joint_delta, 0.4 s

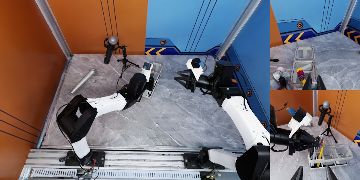R joints 2 72 57 -14 -55 -23, 335 -155 292, 48 83 -28, 87 -50 0, 34. L joints -43 102 61 25 -12 -9, 408 -35 204, 83 -50 -26, -49 -87 9, 8. Camera -98 44 849, 53 1 -85, 2 -100 0

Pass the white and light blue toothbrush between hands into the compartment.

L514514478533523485492
